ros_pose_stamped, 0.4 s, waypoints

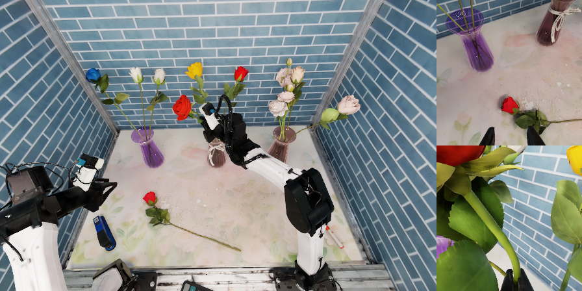R 509 40 310, 71 70 -6, 70 -70 15, 4. L 241 321 300, 71 -35 -62, -44 -90 0, 29. Camera -60 -25 846, 63 0 -78, -2 -100 -2
right_pose: {position: {x: 0.5088, y: 0.0401, z: 0.3096}, orientation: {x: -0.652, y: -0.326, z: -0.651, w: 0.211}}
right_gripper: {position: 0.0039}
left_pose: {position: {x: 0.2412, y: 0.3209, z: 0.2995}, orientation: {x: 0.875, y: -0.205, z: 0.427, w: 0.100}}
left_gripper: {position: 0.0287}

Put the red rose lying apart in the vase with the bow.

right_pose: {position: {x: 0.5263, y: 0.0281, z: 0.2898}, orientation: {x: -0.666, y: -0.280, z: -0.654, w: 0.222}}
right_gripper: {position: 0.0000}
left_pose: {position: {x: 0.2412, y: 0.3209, z: 0.2997}, orientation: {x: 0.875, y: -0.206, z: 0.427, w: 0.100}}
left_gripper: {position: 0.0284}
